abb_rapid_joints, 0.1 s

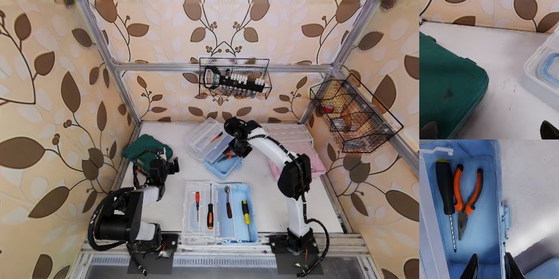R joints 33 122 115 -73 10 77, 392 -84 137, 24 -5 -97, -69 -71 -13, 21. L joints -3 81 21 36 -2 -7, 374 292 95, 91 -1 -41, 3 -100 9, 93. Camera -130 60 882, 64 1 -77, 1 -100 0
T_ROB_R: MoveAbsJ [33.0,121.5,114.8,-73.3,9.6,77.1], vmax, fine, tool0;
T_ROB_R: g_MoveTo 21.3;
T_ROB_L: MoveAbsJ [-3.1,81.3,20.8,36.0,-2.2,-6.9], vmax, fine, tool0;
T_ROB_L: g_MoveTo 93.0;

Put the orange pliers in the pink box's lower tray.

T_ROB_R: MoveAbsJ [29.3,126.5,122.3,-75.6,6.9,70.5], vmax, fine, tool0;
T_ROB_R: g_MoveTo 20.2;
